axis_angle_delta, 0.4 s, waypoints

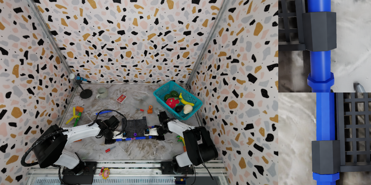R 194 -165 18, -5 47 -88, 100 8 -1, 16. L 170 111 22, -1 -21 -98, -100 -7 2, 15. Camera -114 -55 889, 64 -1 -76, 0 -100 1

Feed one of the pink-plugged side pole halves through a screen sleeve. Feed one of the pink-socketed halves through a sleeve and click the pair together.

right position: 0.1 1.3 0.4; rotation: 0.97 -0.12 0.22 2.5; gripper: 0.0
left position: 0.6 -2.0 0.5; rotation: -0.94 -0.34 0.02 2.5; gripper: 0.0
